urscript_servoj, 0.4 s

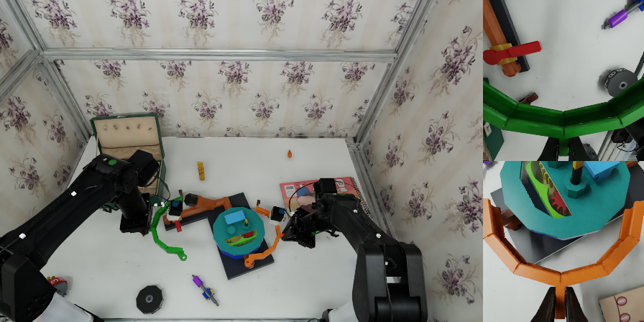R joints -1 88 53 -50 -33 -78, 265 -209 77, 9 56 -83, 99 -17 -1, 9. L joints -24 91 83 -83 4 58, 245 186 161, -4 -5 -100, -99 -15 4, 9. Camera -113 -62 867, 65 -1 -76, 0 -100 2
servoj([-0.0107, 1.5383, 0.9292, -0.8713, -0.5777, -1.3595]) # right
rq_move(230) # right
servoj([-0.4106, 1.5967, 1.4535, -1.4455, 0.0634, 1.0166]) # left
rq_move(230) # left

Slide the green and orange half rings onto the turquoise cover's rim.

servoj([-0.0128, 1.5348, 0.9319, -0.8644, -0.5879, -1.3611]) # right
rq_move(255) # right
servoj([-0.5721, 1.7908, 1.6115, -1.3685, 0.0483, 0.9580]) # left
rq_move(255) # left
